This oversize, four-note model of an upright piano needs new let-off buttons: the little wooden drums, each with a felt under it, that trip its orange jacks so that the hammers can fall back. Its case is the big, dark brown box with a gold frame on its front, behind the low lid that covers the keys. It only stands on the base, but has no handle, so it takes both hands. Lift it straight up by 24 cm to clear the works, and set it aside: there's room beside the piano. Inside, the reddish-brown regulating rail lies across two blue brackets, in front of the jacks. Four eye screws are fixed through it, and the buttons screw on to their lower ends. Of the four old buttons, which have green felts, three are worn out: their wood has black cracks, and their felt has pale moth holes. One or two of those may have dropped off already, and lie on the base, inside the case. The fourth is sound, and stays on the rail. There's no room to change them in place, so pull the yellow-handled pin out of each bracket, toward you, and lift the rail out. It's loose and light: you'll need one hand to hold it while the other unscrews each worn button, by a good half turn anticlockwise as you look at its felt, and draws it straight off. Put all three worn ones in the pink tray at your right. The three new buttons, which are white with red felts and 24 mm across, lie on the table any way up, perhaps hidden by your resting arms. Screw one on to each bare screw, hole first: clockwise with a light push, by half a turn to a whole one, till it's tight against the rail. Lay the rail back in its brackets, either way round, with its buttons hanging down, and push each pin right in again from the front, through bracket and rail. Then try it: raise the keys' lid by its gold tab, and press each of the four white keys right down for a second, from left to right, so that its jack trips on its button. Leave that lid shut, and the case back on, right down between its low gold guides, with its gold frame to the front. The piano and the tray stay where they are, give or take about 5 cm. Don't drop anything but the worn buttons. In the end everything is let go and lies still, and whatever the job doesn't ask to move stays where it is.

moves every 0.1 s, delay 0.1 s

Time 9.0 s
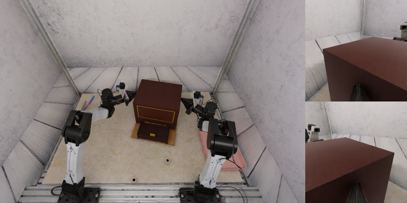C548 R544664402428494569569504573000 L474665418592496539539496408000

R494459499496498499500 L504462496497502499500
R494449500496498499500 L504447497497502498500
R495448502495498499500 L504432498499502498500
R497451503493498500500 L505429498499503499500
R497453504492498501500 L506431498498504499500
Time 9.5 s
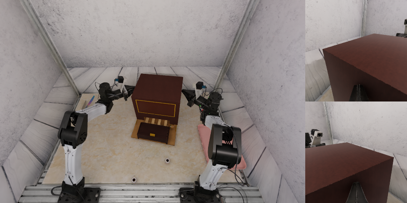C548 R543640402427493568568500573000 L474648419591495541540495409000

R497456503491498501500 L506434497497504500500
R497462502490498501500 L506450499494504500500
R496468501489498501500 L507464501492504501500
R496476501489498501500 L507478502491504501500
R497480507487498502500 L507472502492504501500
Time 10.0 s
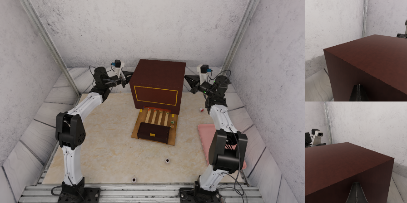C548 R543617403427492568568499573000 L474624421591494541541495409000

R498482513486498502500 L508467503492504501500
R488489513487497502500 L498473498493503501500
R478503513487497502500 L487485493492501501500
R469517512486496502500 L478498490491500502500
R473521512487496501500 L482499490493501501500
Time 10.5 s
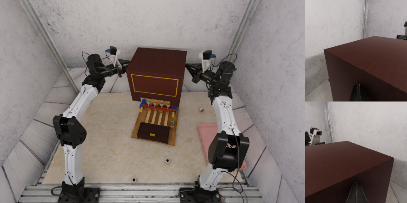C548 R539604404426494567567502574000 L469611421590496544543493410000

R470523511490497500500 L477492483498501500500
R466526511492497500500 L473488478502501500500
R460530512492497500500 L467488477504500500500
R455527511494497500500 L463484478507500499500
R456524512495497499500 L464484477508501499500
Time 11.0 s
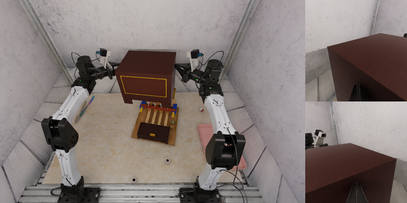C548 R524603403422494562562504578000 L454612420585499553552488416000

R460522513496498499500 L467485477508502500500
R460524515496499499500 L468486476507503500500
R459523515496499499500 L467485475507503500500
R459520515497499499500 L469486474507503500500
R458519514497499499500 L468487474507503501500
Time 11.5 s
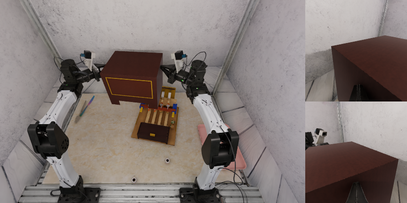C548 R506605403419494558558503582000 L436612417579498561561491421000

R457520514498499499500 L469488474507504501500
R458521514497499498500 L470489475506504501500
R456523514497499498500 L469491476506504501500
R455524514496499498500 L469491476505504501500
R457527514495499497500 L471492476505504501500
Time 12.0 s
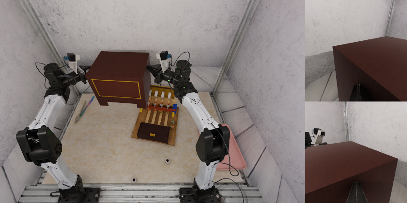C548 R489605404416492554554501584000 L418611413573496568567494426000

R456529514496499497500 L470494476504503501500
R455532514496499497500 L470497475504503501500
R457534514496499497500 L473498476504504501500
R462541514495500497500 L478503478503504501500
R467547514494501496500 L484507480503505501500
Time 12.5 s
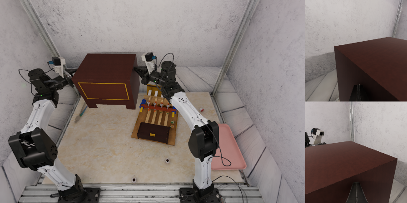C548 R473609404414492550550501586000 L402614410567494574574494432000

R471550514494501496500 L488510481502506502500
R470555513494501496500 L488511481502506502500
R472560513493500496500 L488517484501505501500
R473564512493500495500 L488526487500505501500
R475563512493500495500 L489531490499505500500
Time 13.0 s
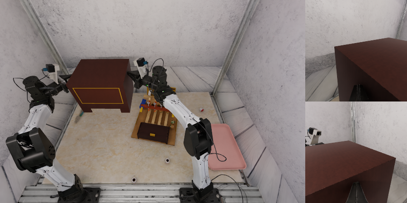C548 R465617405414494550550503586000 L393623408564496577576492436000

R476560510494501496500 L489533492498506500500
R474562508494500496500 L488537492498505500500
R472564506495500496500 L486543492498505499500
R472564505495499496500 L486547493497505499500
R475566503495499497500 L488551493496505499500
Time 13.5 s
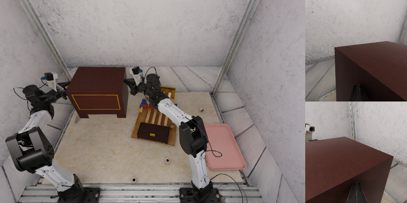C548 R458633407414498552552506585000 L386634406561496579578491439000

R478566501496499497500 L491551492497505499500
R481562501497499497500 L494546492498506500500
R485563500497499498500 L498548492499507500500
R488564499498499498500 L501550492500507500500
R491560498 L503547492500507500500
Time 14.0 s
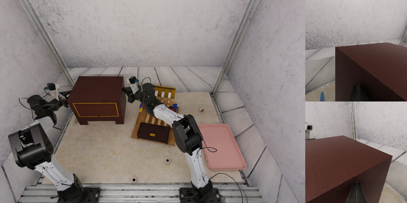C548 R454650408415501552552507585000 L382650405560498580580489441000

R492560498 L504549492500507500500
R492560496 L504549492500507501500
R493554495 L505545491500507501500
R493553494 L505546491499507500500
R493549494 L505544491499507500500
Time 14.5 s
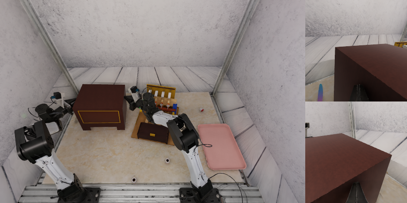C548 R454667408415503553553508584000 L383665405560498580579489440000

R493537494 L505536491499507500500
R493541494499497499500 L505536491498507499500
R494547494496497497500 L505535491498506499500
R494549494495497496500 L505533491497506499500
R494548493493497495500 L506530491496506498500
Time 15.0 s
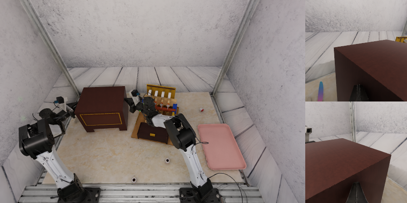C548 R454668408415495553553504585000 L382672405560496580579493440000

R494548494492497494500 L505524491495506498500
R494536494493497495500 L505516492496506498500
R494524495494497496500 L504508494497506499500
R493525495494497495500 L504508494497506499500
R493525495494497495500 L504509494497506499500
R493525495494497495500 L504509494497506499500
R494525495494497495500 L504509494497506499500
R493526495494497495500 L504509494497506499500
R493526495494497495500 L504509494497506499500
R494525495494497495500 L504509494497506499500
R494525495494497495500 L504509494497506499500
R493525495494497495500 L504508494497506499500
R493526495494497495500 L504509494497506499500
R493525495494497495500 L504509494497506499500
R493525495494497495500 L504509494497506499500
R493525495494497495500 L504509494497506499500
R500500500500500500500 L500500500500500500500
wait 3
R504501500 L495501499
R508501500 L492501499
R510501500 L489500499
R511501500 L489500499
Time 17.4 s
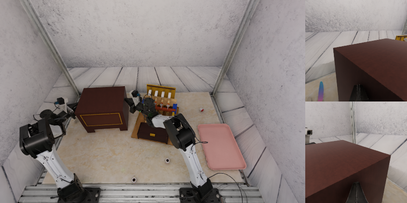C548 R454668407415493553553503585000 L383672404561495579579495439000

R513500501 L486501499
R515499502 L483502499
R517498504 L480501499
R518497506 L479502499498497499500
R518497508 L479504500498496498500
